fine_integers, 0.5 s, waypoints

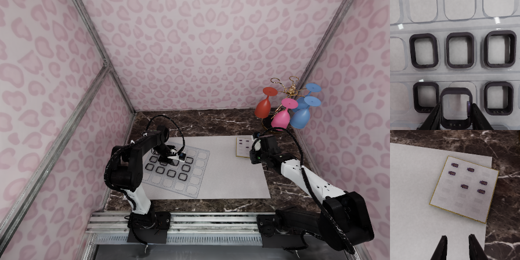R 315 -221 108, 57 12 -81, 21 -98 0, 27. L 295 215 49, -5 -33 -94, -96 29 -5, 37. Camera -117 36 887, 60 6 -79, 4 -100 -5
31500,-22147,10813,-29132,-3143,-9454,2681,29545,21511,4939,17066,-23184,3477,3678

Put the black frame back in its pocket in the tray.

31499,-22146,10805,-29132,-3162,-9459,2954,29136,21612,3563,16952,-22850,2971,0
